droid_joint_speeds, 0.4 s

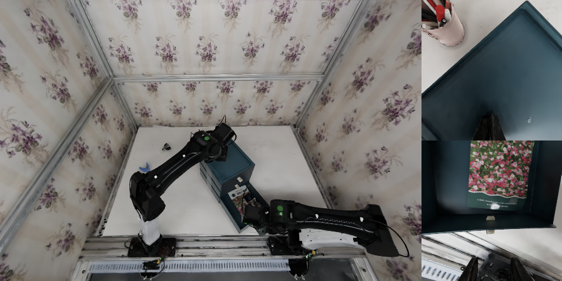R joints 75 64 47 -72 15 42, 77 -161 114, 26 -4 -96, 53 -83 18, 31. L joints -46 106 108 -66 -14 -31, 335 19 234, 47 -13 -87, -20 -98 3, 0. Camera -133 49 889, 65 0 -76, -1 -100 0

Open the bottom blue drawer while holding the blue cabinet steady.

[-0.02, 0.00, 0.01, 0.00, -0.01, -0.01, 0.64, 0.00, 0.00, 0.00, 0.00, 0.00, 0.00, 1.00]
